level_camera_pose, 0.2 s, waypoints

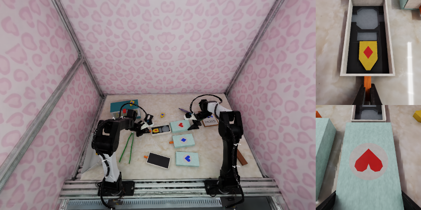R 221 865 522, -70 70 -13, -18 1 98, 80. L -76 876 469, 69 72 11, 17 -1 -98, 9. Camera 893, 0 77 64, 100 0 0
R555716381430570487482501598080 L481719367569572511517499402009

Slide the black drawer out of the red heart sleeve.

R555716381430570487482501598092 L481719367569572511517499402024
